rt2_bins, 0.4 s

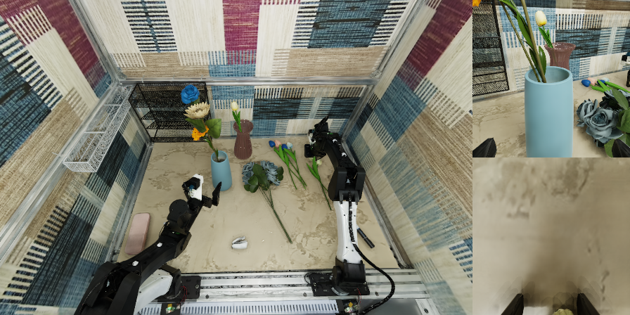R 602 -343 15, 39 -2 -92, 0 -100 2, 43. L 329 172 202, 92 -39 -1, -39 -92 0, 90. Camera -85 59 870, 62 0 -78, -2 -100 -2

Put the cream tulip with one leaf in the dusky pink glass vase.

0 125 144 128 128 129 136 130 128 128 128 128 128 128 0
